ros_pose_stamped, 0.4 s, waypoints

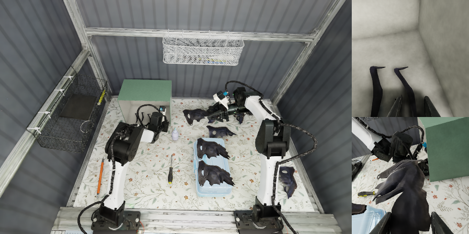R 453 -127 190, -1 95 -31, 97 -6 -22, 46. L 538 124 21, 81 -21 -54, -26 -97 -1, 24. Camera -114 58 877, 62 -1 -78, -1 -100 1
right_pose: {position: {x: 0.4532, y: -0.1268, z: 0.1900}, orientation: {x: -0.633, y: -0.505, z: -0.360, w: 0.464}}
right_gripper: {position: 0.0463}
left_pose: {position: {x: 0.5384, y: 0.1240, z: 0.0208}, orientation: {x: 0.871, y: -0.117, z: 0.475, w: 0.057}}
left_gripper: {position: 0.0239}

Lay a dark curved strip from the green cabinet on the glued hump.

right_pose: {position: {x: 0.4526, y: -0.1265, z: 0.1905}, orientation: {x: -0.630, y: -0.507, z: -0.360, w: 0.465}}
right_gripper: {position: 0.0406}
left_pose: {position: {x: 0.5449, y: 0.1238, z: 0.0178}, orientation: {x: 0.867, y: -0.109, z: 0.482, w: 0.062}}
left_gripper: {position: 0.0230}
